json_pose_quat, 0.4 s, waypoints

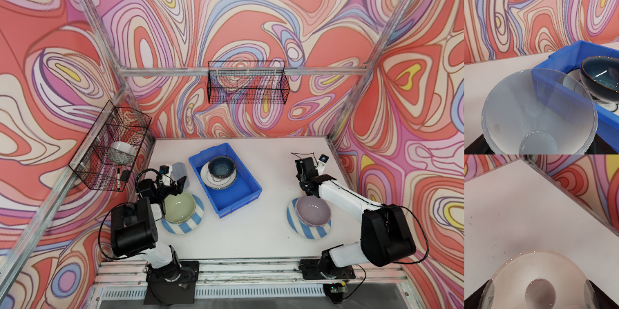R 359 -318 140, 59 -51 -62, -64 -77 2, 79. L 381 329 124, 90 -36 -25, -36 -93 4, 77. Camera -128 66 890, 64 0 -77, -1 -100 -1
{"right": {"position": [0.359, -0.318, 0.140], "rotation": [0.157, 0.847, -0.304, 0.407], "gripper": 0.079}, "left": {"position": [0.381, 0.329, 0.124], "rotation": [0.128, 0.779, -0.135, 0.599], "gripper": 0.077}}

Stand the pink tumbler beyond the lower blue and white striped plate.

{"right": {"position": [0.374, -0.297, 0.141], "rotation": [0.167, 0.833, -0.299, 0.434], "gripper": 0.050}, "left": {"position": [0.382, 0.332, 0.105], "rotation": [0.114, 0.781, -0.129, 0.601], "gripper": 0.050}}
